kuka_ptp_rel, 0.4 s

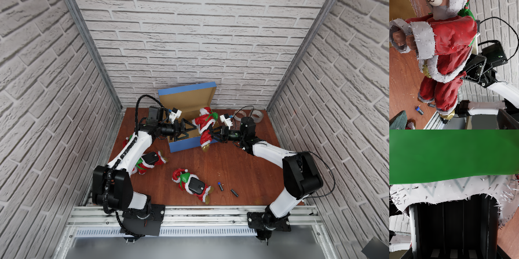R joints 23 99 59 24 -60 54, 351 3 227, 10 98 -15, 35 -18 -92, 67. L joints -8 80 65 -27 60 -37, 321 112 274, 25 -91 -33, -16 -38 91, 93. Camera -135 83 886, 61 1 -79, 7 -100 4

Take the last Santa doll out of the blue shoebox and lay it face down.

R: PTP_REL {A1 -1.23, A2 0.66, A3 8.69, A4 -32.25, A5 2.60, A6 -33.33}
R: GRIP(26.1)
L: PTP_REL {A1 -1.49, A2 0.00, A3 0.86, A4 -2.39, A5 -3.38, A6 -3.25}
L: GRIP(92.9)
